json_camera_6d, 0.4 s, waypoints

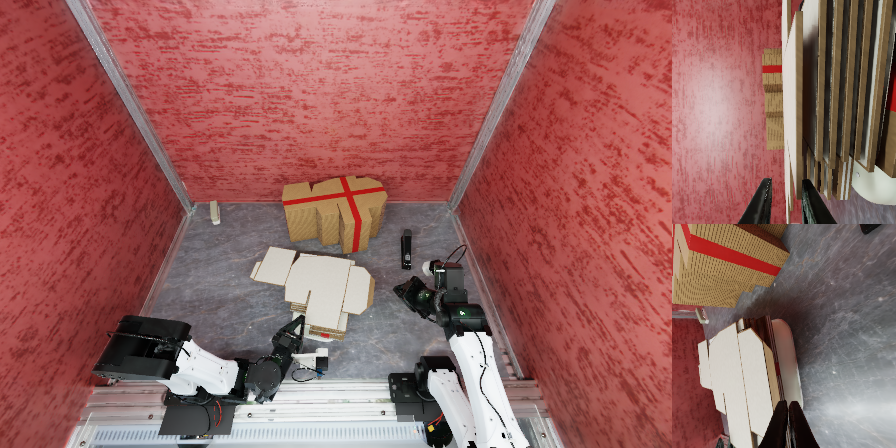R 174 185 784, -46 -1 89, 65 68 34, 0. L -95 265 762, 39 -65 65, -5 69 72, 18. Camera 891, 1 -65 -76
{"right": {"position": [0.174, 0.185, 0.784], "rotation": [0.608, -0.732, 0.307, 0.646, 0.681, 0.344], "gripper": 0.000}, "left": {"position": [-0.095, 0.265, 0.762], "rotation": [0.918, 0.317, -0.239, -0.049, 0.687, 0.725], "gripper": 0.018}}

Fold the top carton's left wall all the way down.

{"right": {"position": [0.174, 0.185, 0.784], "rotation": [0.608, -0.732, 0.307, 0.646, 0.681, 0.344], "gripper": 0.000}, "left": {"position": [-0.112, 0.287, 0.782], "rotation": [0.901, 0.376, -0.216, -0.151, 0.739, 0.657], "gripper": 0.028}}
